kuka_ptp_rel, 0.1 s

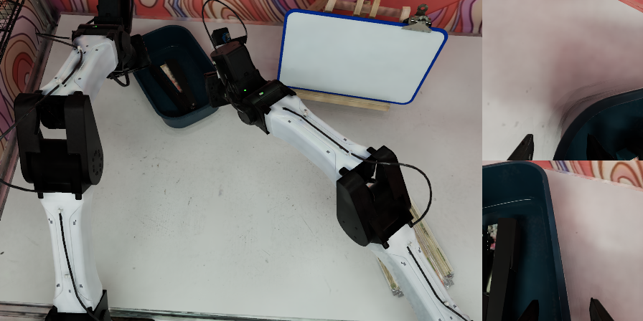R joints 41 155 137 -23 8 15, 537 133 61, 67 38 -64, 42 -90 -9, 44. L joints 1 137 113 -37 -6 -21, 578 343 46, 48 13 -87, 41 -91 9, 44. Camera -14 58 838, 42 2 -91, 7 -100 1

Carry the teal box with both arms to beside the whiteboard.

R: PTP_REL {A1 -0.06, A2 -0.77, A3 -1.63, A4 0.95, A5 -0.24, A6 -0.61}
R: GRIP(45.4)
L: PTP_REL {A1 -0.06, A2 -4.25, A3 -3.16, A4 1.24, A5 0.26, A6 -0.03}
L: GRIP(44.9)
